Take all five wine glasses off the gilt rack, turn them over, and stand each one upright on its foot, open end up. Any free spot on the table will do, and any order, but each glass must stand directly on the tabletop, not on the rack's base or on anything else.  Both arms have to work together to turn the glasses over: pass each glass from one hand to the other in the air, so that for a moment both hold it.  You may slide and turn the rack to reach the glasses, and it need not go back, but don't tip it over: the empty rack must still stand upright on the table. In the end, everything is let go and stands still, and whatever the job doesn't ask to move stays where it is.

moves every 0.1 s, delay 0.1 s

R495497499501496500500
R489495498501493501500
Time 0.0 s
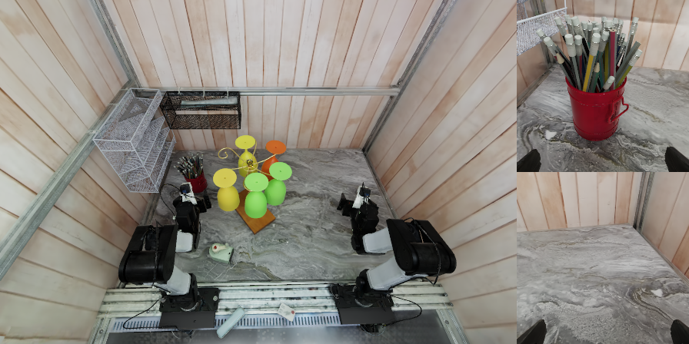C551 R605698375522525594597499478092 L432692377484521597598496517093

R479490497502486501500
R471485495504480502500
R465483494504476502500
R461485493503473502500
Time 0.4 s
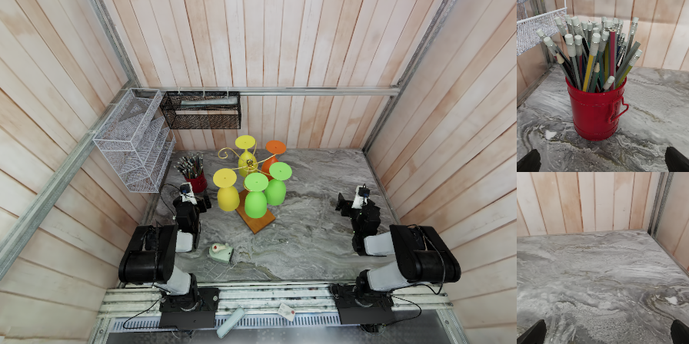C551 R600694375510522597599501489092 L432692377484521597598496517093

R459486492503472502500
R458488491502471502500
R457489489502471502500
R457488488503471502500
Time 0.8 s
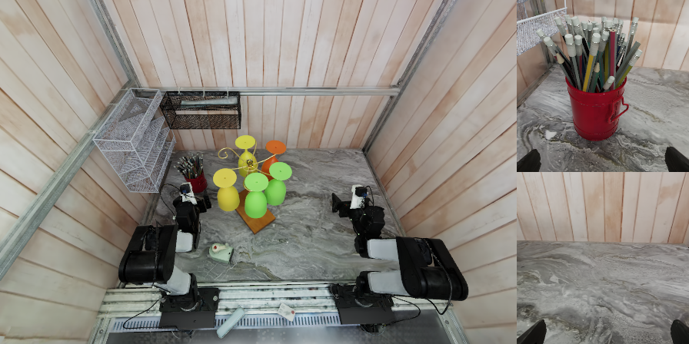C551 R589689373485517597599504515092 L432692377484521597598496517093

R457486488504471502500
R458485488504470502500
R458481489505470502500
R458477490507470503500
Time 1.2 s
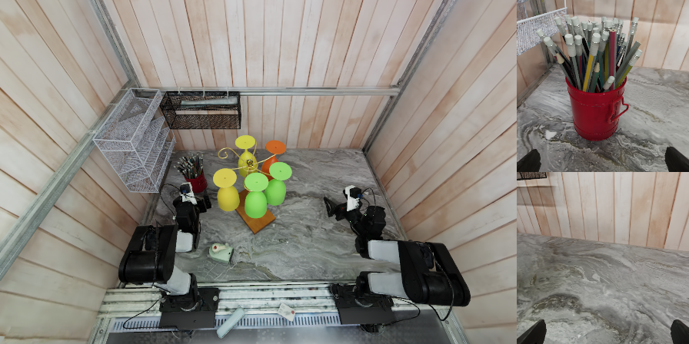C551 R577686370459514590591507541092 L432692377484521597598496517093

R459476489507471503500
R459477488507471503500
R458477487507470503500
R457477487507470503500
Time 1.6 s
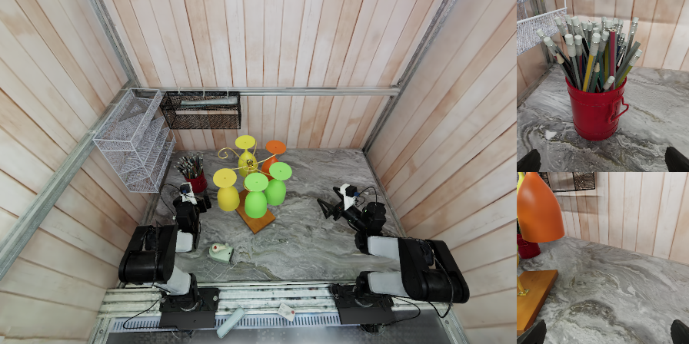C551 R567681367437508577577507563092 L432692377484521597598496517093

R458477487507470504500
R458477486506471504500
R459477485506471504500
R463478485506473504500
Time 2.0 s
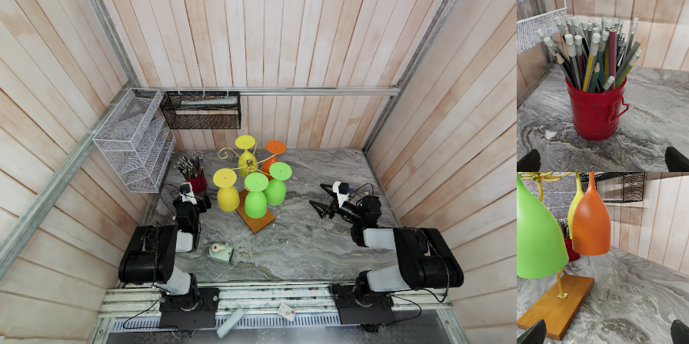C551 R555676365418501557557505582092 L432692377484521597598496517093

R473483488505479503500
R477486489503482503500
R479487490503484502500
R480488492503485502500
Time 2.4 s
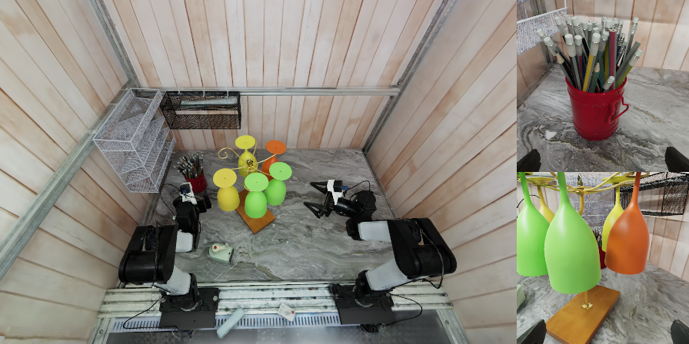C551 R547672362408496539539502592092 L432692377484521597598496517093

R483490493502487502500
R487492494501490501500
R488492495501491501500
R489492496501492501500
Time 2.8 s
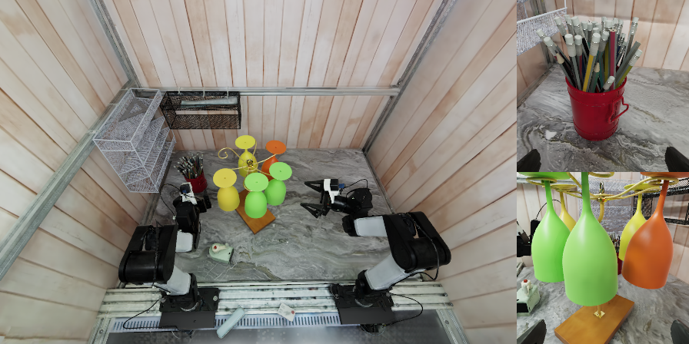C551 R542669360404494528528500596092 L432692377484521597598496517093

R488493497500492501500
R488495497500492501500
R491495497499493501500
R494497498499495501500
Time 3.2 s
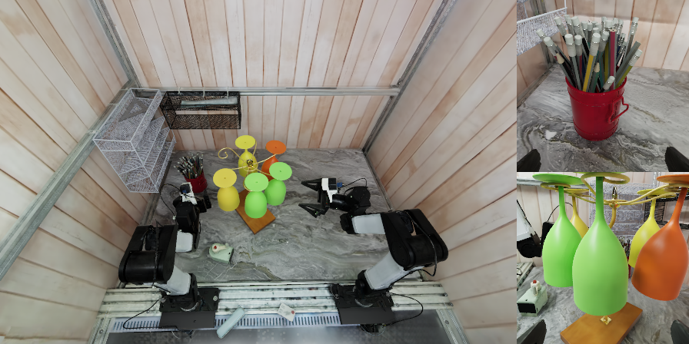C551 R540668359403493521521498598092 L432692377484521597598496517093

R496497499499497501500
R496498500
R496498500
R496498501
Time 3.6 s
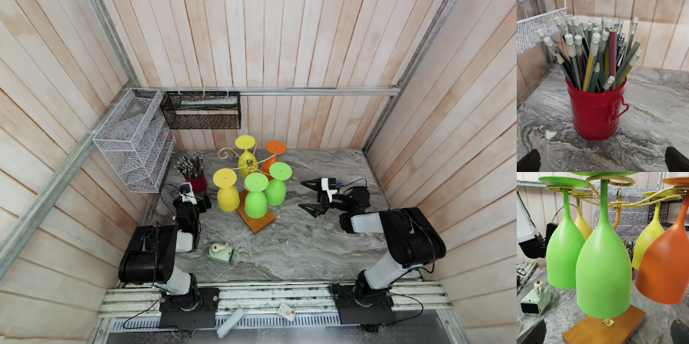C551 R539667358402492519519498598092 L432692377484521597598496517093

R497499501
R498500501
hold
hold
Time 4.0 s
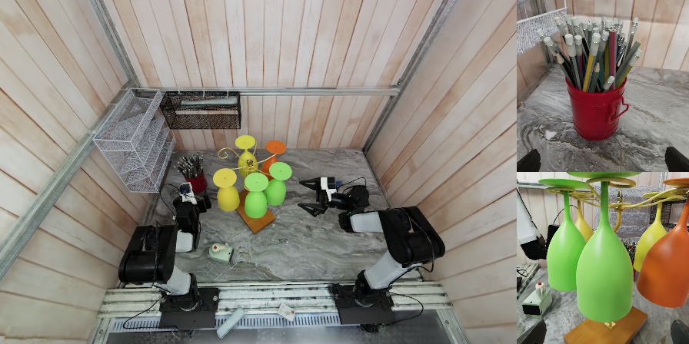C551 R538667359402492518518499598092 L432692377484521597598496517093

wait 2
R490505503500496499500
R480509507500492498500
R469514509500489498500
R464516509501489498500
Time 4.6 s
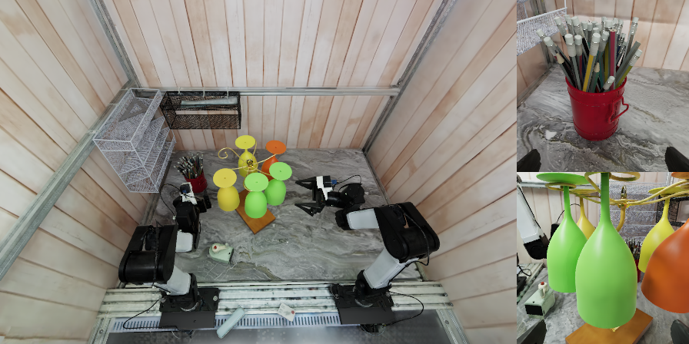C551 R534668360401493512513500599092 L432692377484521597598496517093

R472513505502492498500
R474508503502496499500
R475504502
R474502503
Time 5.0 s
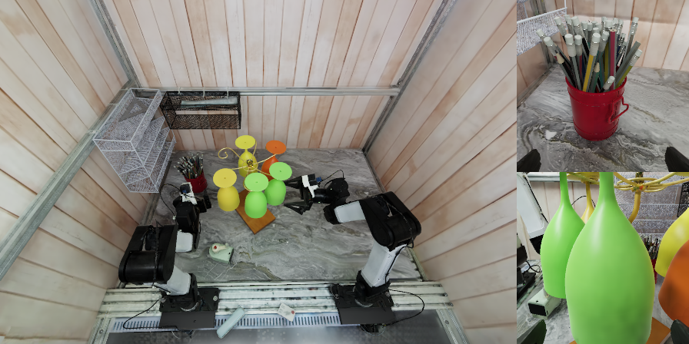C551 R524672361400494502502500600092 L432692377484521597598496517093

R477503505502503500500
R484502508501505500500
R488502509501505500500
R489502508501505500500
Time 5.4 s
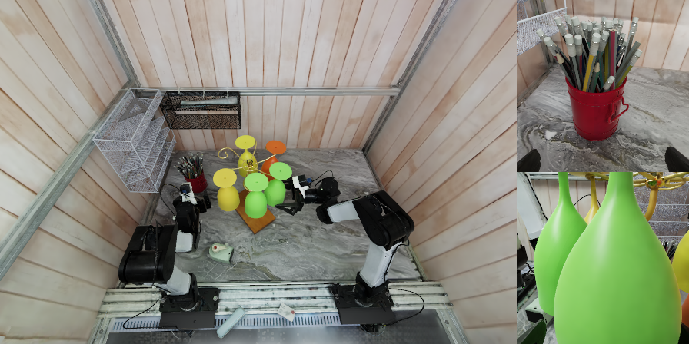C551 R516672360400494500500500600092 L432692377484521597598496517093

R489502508501504500500
R493502507501504500500
R497502507502504499500
R500502506502504499500
